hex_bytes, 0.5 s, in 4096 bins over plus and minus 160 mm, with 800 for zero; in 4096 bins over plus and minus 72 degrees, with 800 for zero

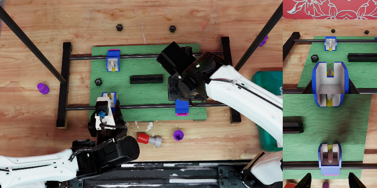R 105 743 254, -1 99 16, 100 1 0, 57. L -118 742 216, -2 30 95, 100 -1 2, 42. Camera 846, -3 95 32, 100 3 0

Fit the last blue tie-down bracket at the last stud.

80080080080080080064E7AD7FA805800800800B00
